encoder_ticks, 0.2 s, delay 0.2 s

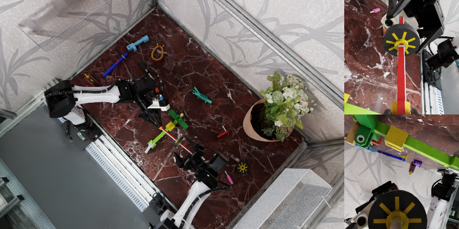R joints 5 83 51 -40 -63 91, 261 -131 156, 7 90 -44, -95 -8 -31, 80. L joints -25 93 53 -7 65 1, 259 14 161, -13 -94 -31, -75 -11 65, 17. Camera 179 -152 1166, 15 15 -98, 71 -70 0
2108,2995,2629,1597,1335,3078,80,1762,3111,2652,1967,2784,2065,17

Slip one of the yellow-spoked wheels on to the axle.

2083,3002,2660,1532,1327,3024,80,1762,3111,2652,1967,2784,2065,0
